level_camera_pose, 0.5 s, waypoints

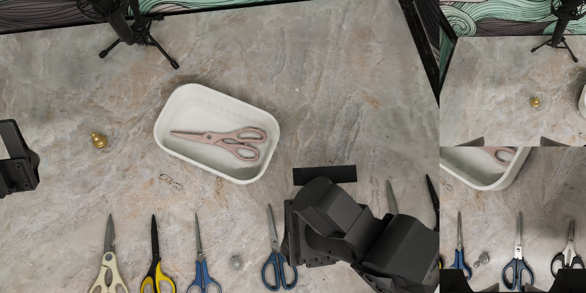R 127 632 33, -30 92 24, 95 27 13, 34. L -320 519 154, -11 67 74, 99 1 14, 74. Camera 735, 0 94 33, 100 0 0
R532658258470592524595527513034 L420630288489567574599501514074

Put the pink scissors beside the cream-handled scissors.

R517654285457589513569523568033
